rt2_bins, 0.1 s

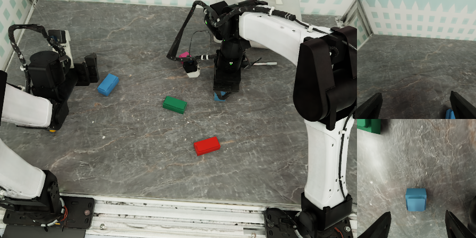R 363 -102 53, 0 0 -100, 100 -3 0, 73. L 391 308 97, 95 2 -32, 4 -100 6, 92. Camera -130 15 700, 50 0 -87, 6 -100 3

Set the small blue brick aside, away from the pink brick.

0 128 128 124 128 128 128 50 128 128 128 128 128 128 0
